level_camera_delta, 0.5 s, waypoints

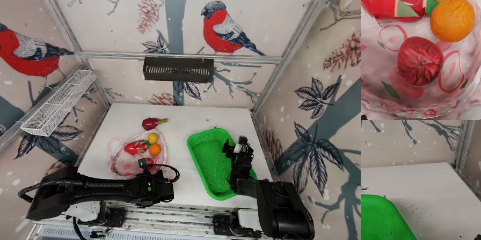R 305 674 398, 26 17 95, 97 -3 -25, 90. L -157 719 245, -19 67 72, 96 -3 28, 90. Camera 814, 0 77 64, 100 0 0

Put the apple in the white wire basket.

L493493502503500506500
